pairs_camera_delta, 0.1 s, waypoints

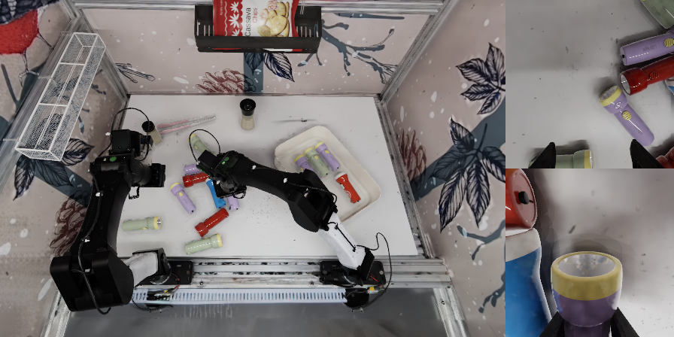R -80 80 949, -4 32 95, 96 -26 13, 37. L -314 29 832, -1 14 99, 100 0 1, 61. Camera 911, 2 -46 -89

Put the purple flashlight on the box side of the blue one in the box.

R: position x=+41 y=-36 z=-48 rotation rx=+0.5 ry=-1.3 rz=+0.0 grip=-23 | L: position x=+0 y=+1 z=+0 rotation rx=-0.3 ry=+0.0 rz=+0.0 grip=-1
